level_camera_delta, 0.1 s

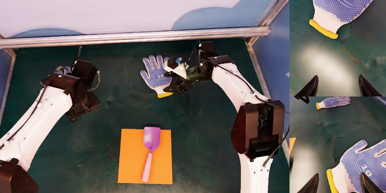R 94 688 353, -83 56 2, 11 13 99, 71. L -227 672 232, -19 98 10, 73 7 68, 71. Camera 760, 0 92 39, 100 0 0

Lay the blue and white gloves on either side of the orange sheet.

R497514506504498494501 L476491543510495503501
